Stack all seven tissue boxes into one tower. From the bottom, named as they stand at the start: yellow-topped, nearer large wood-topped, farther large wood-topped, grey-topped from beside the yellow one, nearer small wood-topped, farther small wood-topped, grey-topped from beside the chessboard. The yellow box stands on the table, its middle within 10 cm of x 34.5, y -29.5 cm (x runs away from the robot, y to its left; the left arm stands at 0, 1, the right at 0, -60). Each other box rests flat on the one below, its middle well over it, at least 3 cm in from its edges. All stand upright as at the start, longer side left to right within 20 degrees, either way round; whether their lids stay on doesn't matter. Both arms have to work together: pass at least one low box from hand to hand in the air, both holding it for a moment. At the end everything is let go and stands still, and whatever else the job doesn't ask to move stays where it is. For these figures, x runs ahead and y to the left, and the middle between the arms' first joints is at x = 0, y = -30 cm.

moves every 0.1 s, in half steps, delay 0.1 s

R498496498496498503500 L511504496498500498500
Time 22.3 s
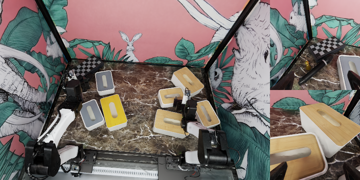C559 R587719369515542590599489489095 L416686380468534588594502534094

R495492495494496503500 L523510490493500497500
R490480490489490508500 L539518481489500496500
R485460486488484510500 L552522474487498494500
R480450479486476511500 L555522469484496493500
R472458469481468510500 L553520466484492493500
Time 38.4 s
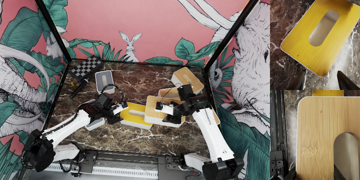C559 R540690323450586507516502599046 L483715335555580524543498410058

R432508529504512499490 L450492538507434493512
R429508531506512499490 L448492538507434493512
R427502536508512501490 L448492538509434492506
R426496538511510502490 L446492538509434494500
R424492540513510502490 L446494538509434494500
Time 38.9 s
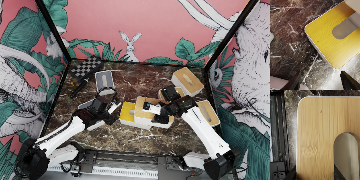C559 R526693324452587504517505598046 L474716339544579543571498430070

R422494541513510504490 L446494538509434494500
R420498539513510504490 L446496536511432496500
R422500541513510504490 L443496535511432496500
R426500540513510504490 L443496535513432496500
R432498541515510505490 L445496532513434496500
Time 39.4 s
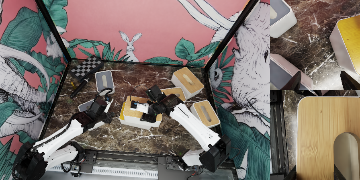C559 R511695326453588504518506598046 L464719343525579556592499460070

R456492535515508505490 L445496531516434497500
R473488531515508505490 L445498531516434497500
R487484529515506505490 L442500529514434497500
R489484526515504503490 L440504529512434500500
R488484525513504504490 L440504527512432500500
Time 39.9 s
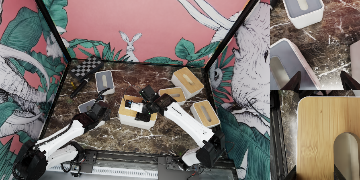C559 R507697328453588505520505598046 L455721346504576564600500494070

R488484525513504504490 L440504525513434502500
R489488520511502504490 L453496521514448501500
R492494514509500502490 L457490520514454501500
R497498507 L461486519514458501500
L461488519513460504500
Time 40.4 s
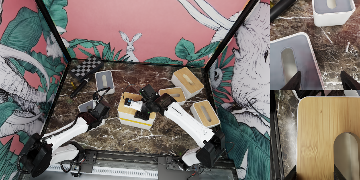C559 R506695331451587511522500598046 L448724348486575564598500522070

L465486519511464504500
L467482518513466504500
L467482518513468504500
L466484516511468504500
L468484516511470504500
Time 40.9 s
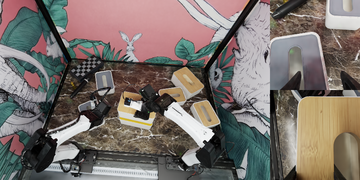C559 R506695331451586511522500598046 L444726349475574562593501536070

L474482515509476504500
L480480514509482504500
L484478511509488504500
L486478511509490504500
L486480511509490506500
